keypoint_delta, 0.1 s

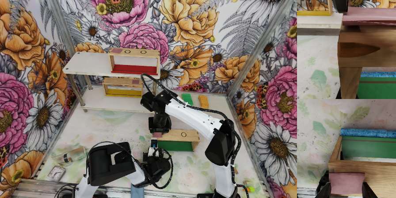R 70 640 383, 0 100 0, 100 0 2, 43. L 50 740 374, 2 20 98, 100 0 -2, 7. Camera 790, 3 72 69, 100 -4 0

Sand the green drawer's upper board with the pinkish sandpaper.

R501500500515501501493499499 L489520496488516498502510498
